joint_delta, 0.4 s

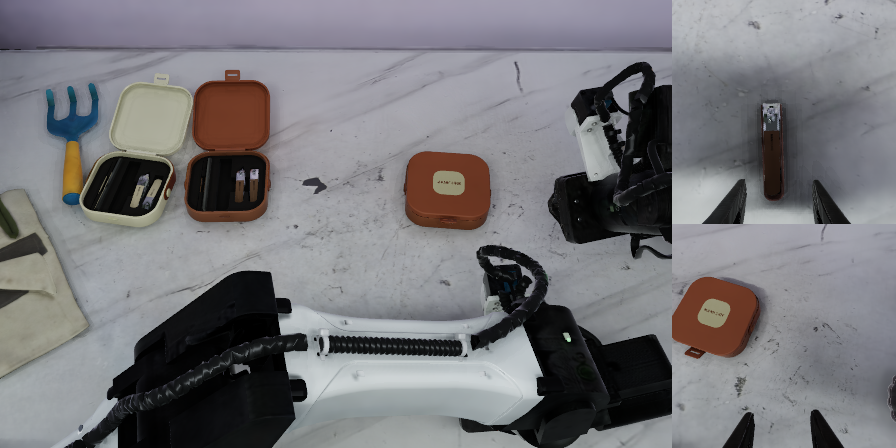R joints 4 82 47 -16 -7 -9, 368 -259 108, 61 16 -78, 25 -97 0, 38. L joints -78 139 115 -60 -30 -81, 183 -159 45, 51 0 -86, 7 -100 4, 45. Camera -119 -3 724, 59 1 -80, 1 -100 -1

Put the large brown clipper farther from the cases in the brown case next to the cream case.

R500500500500500500501 L520530532486502500501
